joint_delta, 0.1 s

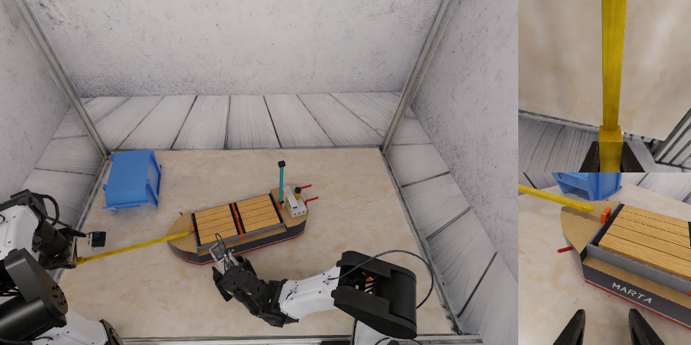R joints 70 95 35 28 28 12, 214 51 82, 70 55 -47, 64 -77 5, 43. L joints 34 88 69 -71 0 109, 217 453 115, 1 0 -100, -96 -27 -1, 16. Camera -136 -49 865, 66 -1 -75, -2 -100 -1

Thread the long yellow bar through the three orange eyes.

R532550514543548521501 L500532517511493495484
